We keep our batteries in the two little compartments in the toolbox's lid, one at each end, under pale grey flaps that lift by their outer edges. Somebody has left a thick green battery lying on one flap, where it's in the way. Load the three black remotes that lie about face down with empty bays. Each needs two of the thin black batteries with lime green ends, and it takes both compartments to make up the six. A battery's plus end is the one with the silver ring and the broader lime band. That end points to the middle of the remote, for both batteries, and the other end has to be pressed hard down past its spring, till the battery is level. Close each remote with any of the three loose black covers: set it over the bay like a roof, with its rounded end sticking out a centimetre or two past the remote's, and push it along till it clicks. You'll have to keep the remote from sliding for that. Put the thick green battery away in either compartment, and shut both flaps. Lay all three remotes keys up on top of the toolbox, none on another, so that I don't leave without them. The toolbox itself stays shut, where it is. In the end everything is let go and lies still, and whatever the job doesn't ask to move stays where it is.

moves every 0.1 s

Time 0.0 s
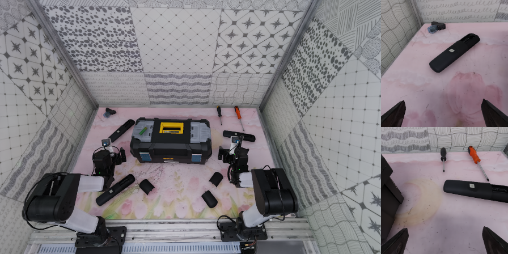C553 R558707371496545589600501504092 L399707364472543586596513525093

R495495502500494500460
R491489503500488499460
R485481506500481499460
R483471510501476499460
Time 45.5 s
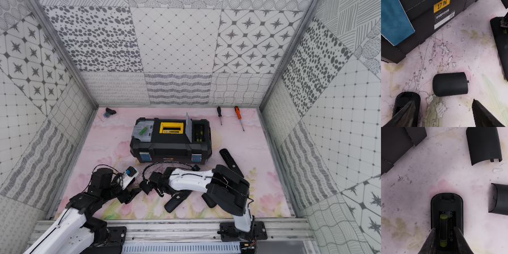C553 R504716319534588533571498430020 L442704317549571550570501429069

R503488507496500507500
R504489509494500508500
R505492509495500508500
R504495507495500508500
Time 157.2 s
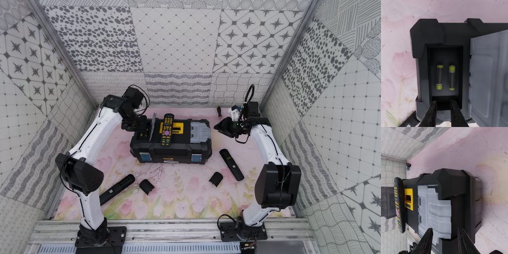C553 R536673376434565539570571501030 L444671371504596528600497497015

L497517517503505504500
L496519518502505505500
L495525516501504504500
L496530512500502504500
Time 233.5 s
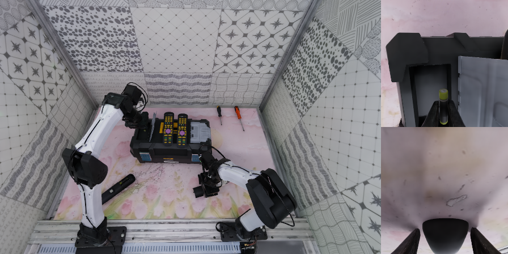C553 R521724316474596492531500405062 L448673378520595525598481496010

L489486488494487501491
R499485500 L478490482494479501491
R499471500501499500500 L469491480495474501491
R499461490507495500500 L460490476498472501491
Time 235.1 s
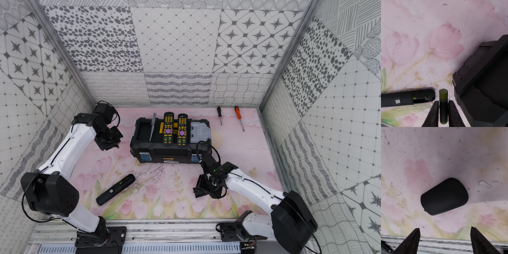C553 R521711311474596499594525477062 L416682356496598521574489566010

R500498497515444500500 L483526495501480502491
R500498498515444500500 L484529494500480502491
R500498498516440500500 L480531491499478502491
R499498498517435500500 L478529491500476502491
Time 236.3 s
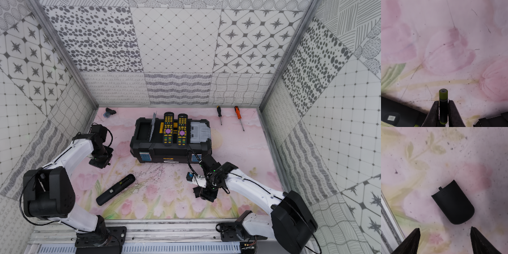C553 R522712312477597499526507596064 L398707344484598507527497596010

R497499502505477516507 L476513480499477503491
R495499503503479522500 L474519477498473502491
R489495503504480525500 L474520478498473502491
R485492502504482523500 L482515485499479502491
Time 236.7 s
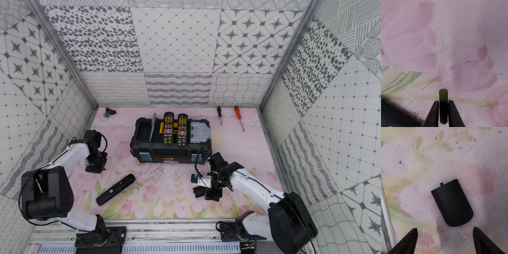C553 R524714313465593495511510599068 L391713338483598502505499600010

R484492501504482523500 L488517489499482502491
R485493501503483522500 L492518492498484502491
R487495500502485521500 L493520491497485502491
R488494498502488517500 L495516491496488502491
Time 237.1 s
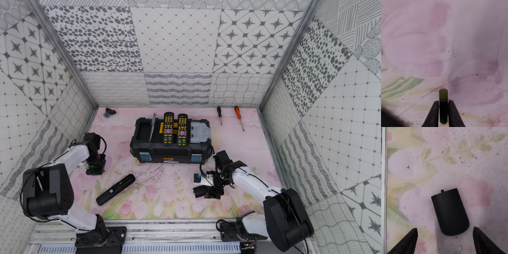C553 R522714315451587491499509600068 L389717337482598501492498600010

R489493498503487517500 L496514492496492501491
R489492499503487518500 L496513492497494501491
R490494499502488519500 L497514492496495501491
R490493499502489517500 L497513491496496501491
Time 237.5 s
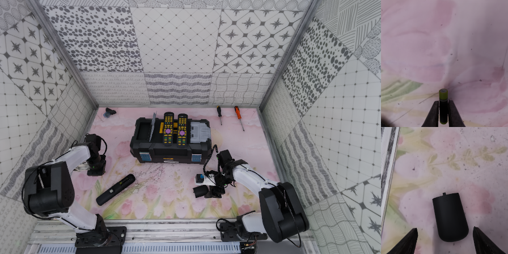C553 R521715315443581487489508599068 L389720337482598500489498599010

R489491500503487521500 L498512492496497501491
R489491501503485525500 L498512491496497501491
R490490503503485526500 L498510490496497501491
R489487504504486525500 L498508490496497501491
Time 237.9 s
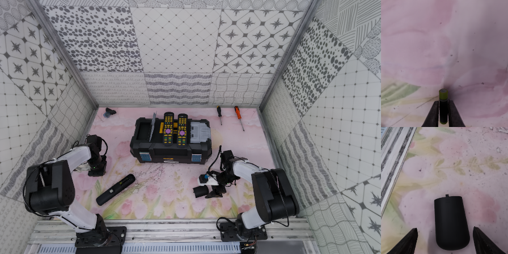C553 R521717315433571478477508597068 L389722337482598500489497599010

R488483503505489520500 L498506490496497501491
R490483501504493515500 L498506491496497501491
R492484499503496511500 L498506490496497501491
R493486499501498508500 L498505491496497501491
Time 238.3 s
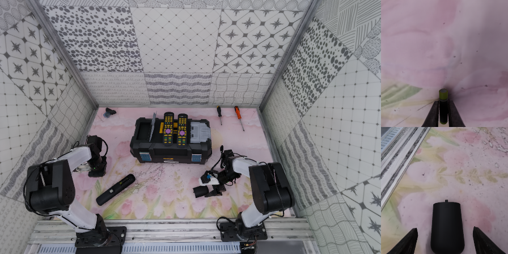C553 R520716316428566476469502595068 L388723336481598499487499599010

R494487500500499507500 L498503493497498501491
R495488500499500506500 L499501496
R495490500500500505500 L500500496
R497493499500500504500 L500500497
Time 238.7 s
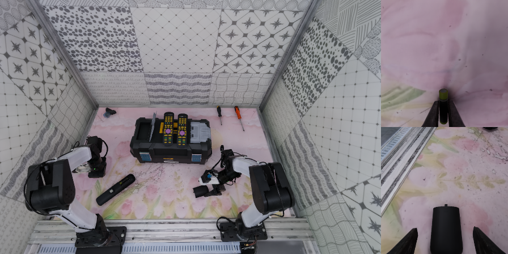C553 R519714316426562475469501595068 L388723335480598497486500599010

R498496499 L501500498
R499497500
hold
hold
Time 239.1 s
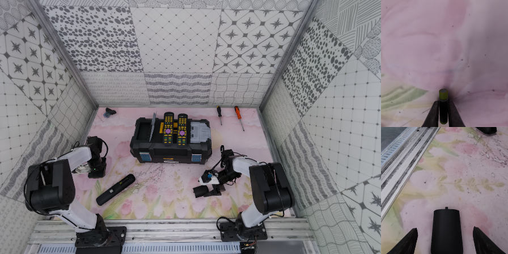C553 R518713316425561475468500595068 L388723335480598496486501599010

hold
hold
hold
hold
R501511501 L500500500500500500514
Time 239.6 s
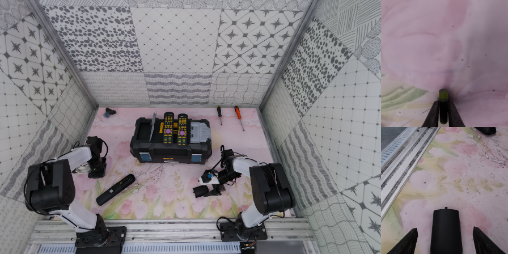C553 R518712316424561475468500595068 L388723335480598496486501599010

R501521502500501499500 L500500501500500500509
R501527502 L500500500500500499507
R501530499
R501523499 L500492501
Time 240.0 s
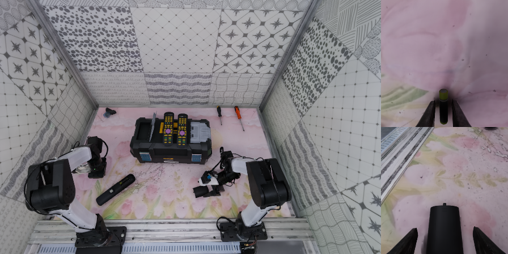C553 R518718316424561475469499595068 L388723335480598496486501599019

R501517500 L501487501
R501513499 L501483502501500500500
R501512497 L500480505
R501511496 L500480505503500501500
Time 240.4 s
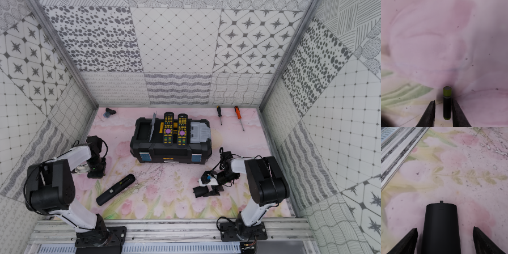C553 R518720317424561477469497595068 L388721334481598493486504599019

R501510495497501499500 L499479505505500495500
R501509495497501499500 L499480505505499489500
R501508494497501499500 L500481505506500485500
R501508494497501499500 L502485506503519488500
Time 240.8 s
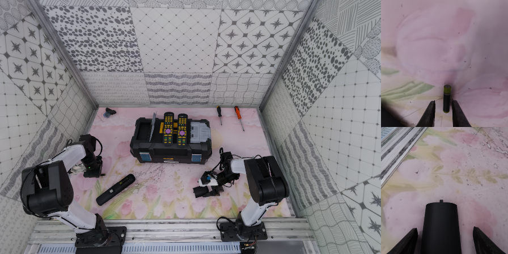C553 R518721317424561477469497595068 L387718333489599494484504599019

R501506495497500499500 L505488506501539491500
R501504498 L506489506500560494500
R501502499 L504489508500573496500
L503489508500581497500
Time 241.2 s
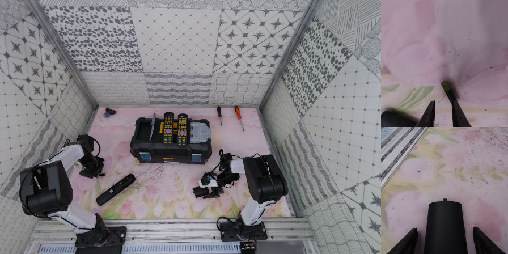C553 R518722316424561476469500595068 L388718333493600494535508593019

L502489508500585497500
R500500501501500500461 L502489508499587497500
R500500501501500500461 L502490508499588497500
R500500501500500500479 L502490509499588497500
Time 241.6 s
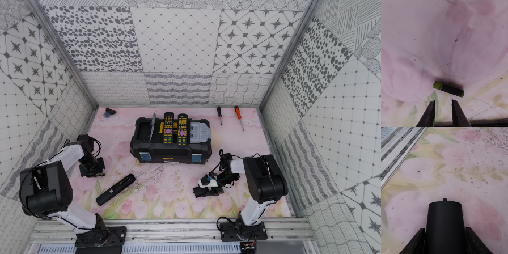C553 R518722316424561476469500595049 L388718332493600494592509538019

R500500500500500500481 L501490510500588497500
R500500500500500500481 L501490510500588497500
R500500500500500500481 L501490511500589497500
L501490511500589497500
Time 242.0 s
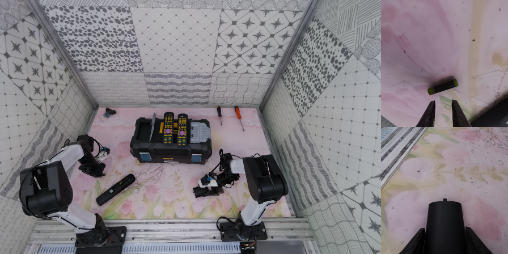C553 R518722316424561476469500595049 L388718331493600495591504458019

L501490511500589497500
L500490511501583497500
L501490511501577497500
L501491511505555490500
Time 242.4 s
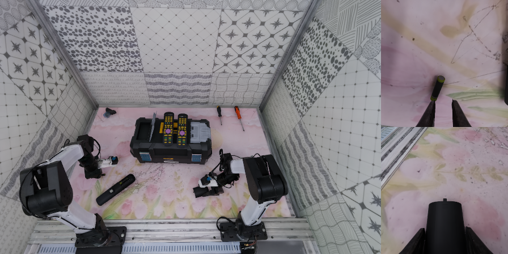C553 R518722316424561476469500595049 L387718331494600495537497407019

L502491511508534483500
L503493511510518476500
L507495510509510471500
L511497509507508477500
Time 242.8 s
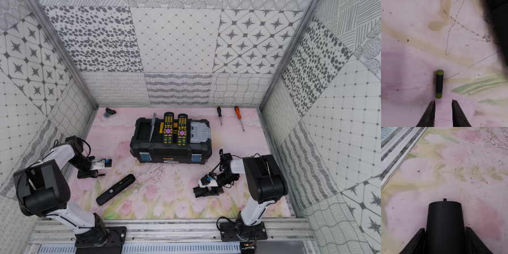C553 R518722316424561476469500595049 L384717332511599499521497402019

L513496509506507484500
L514493508506506490500
L511493508506504493500
L509494508505503494500
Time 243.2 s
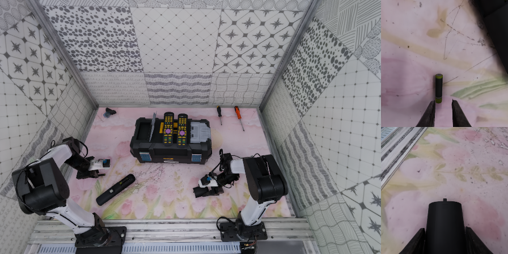C553 R518722316424561476469500595049 L386718332518598501517497402019

L507494508505502495500
L506494507504502496500
L503495505503501498500
L502497503
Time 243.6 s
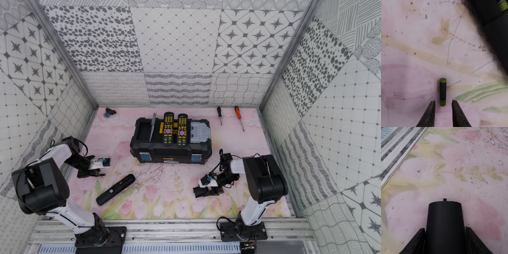C553 R518722316424561476469500595049 L387717334522598503516500401019

L501498501
L500498501
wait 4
L500505501500501500500
L501510501500502500500
L502513501
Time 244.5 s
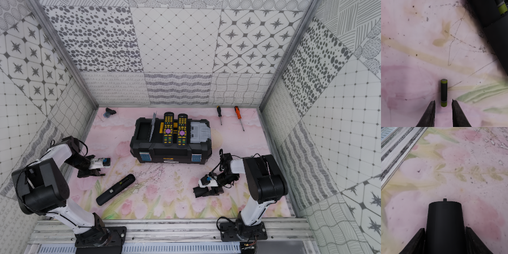C553 R518722316424561476469500595049 L388716335522597504515501401019

L501516500
L501519498
L500521497
L500521497
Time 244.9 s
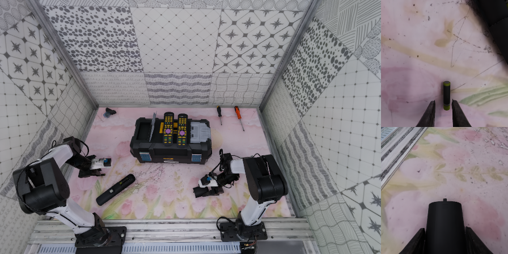C553 R518722316424561476469500595049 L388718335521598505514503401019

L500521497
L500520496
L501518496
L501515495
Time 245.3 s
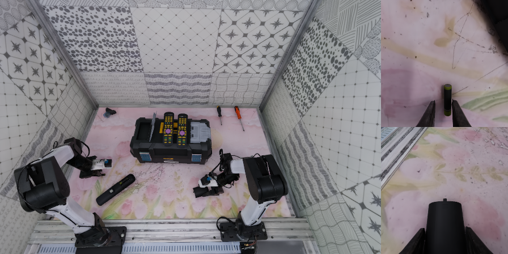C553 R518722316424561476469500595049 L388720336521598506514503401019

L501513495
L501513495
L501513495
L501513495
